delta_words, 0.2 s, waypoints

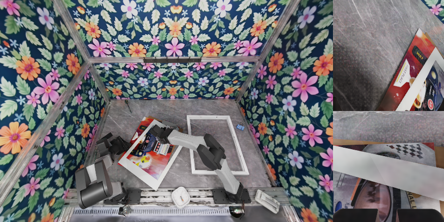R -24 881 447, 6 77 63, 95 15 -28, 0. L -277 876 394, 25 57 78, 79 -59 18, 46. Camera 903, -1 78 63, 100 1 0

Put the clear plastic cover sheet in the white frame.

R left 9 down 9 near 7 tipnear 2 ccw 1 tipleft 2 L right 1 up 3 near 2 ccw 1 tipright 1 close 1
